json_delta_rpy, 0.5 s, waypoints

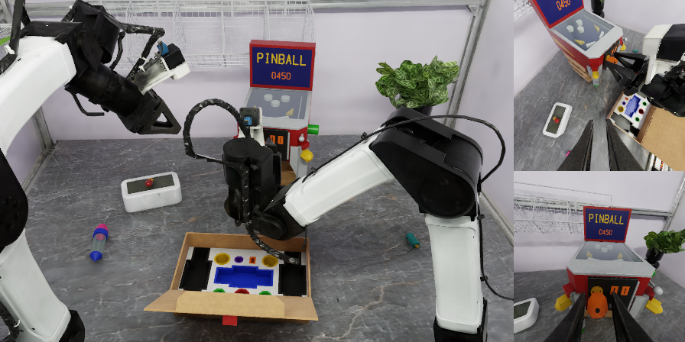R 360 -10 226, 98 -19 0, -19 -98 4, 36. L 322 146 293, 33 -62 -71, -88 -47 0, 15. Camera -357 22 678, 81 -3 -58, -4 -100 0

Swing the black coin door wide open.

{"right": {"position": {"x": 0.3, "y": 0.7, "z": -2.5}, "rotation": {"roll": -0.3, "pitch": 0.2, "yaw": 0.0}, "grip": 0.15}, "left": {"position": {"x": -0.1, "y": -0.1, "z": 0.0}}}
